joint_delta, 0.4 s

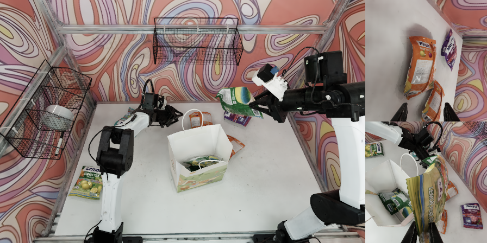R joints 11 91 133 -87 -34 -38, 297 -156 450, 48 66 -58, 85 -50 13, 11. L joints -12 132 101 -14 40 -49, 544 70 108, 39 -75 -54, 12 -54 83, 39. Camera -124 60 880, 64 -1 -77, -2 -100 0

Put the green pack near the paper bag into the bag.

R616550574479608409498 L480567506598524376501
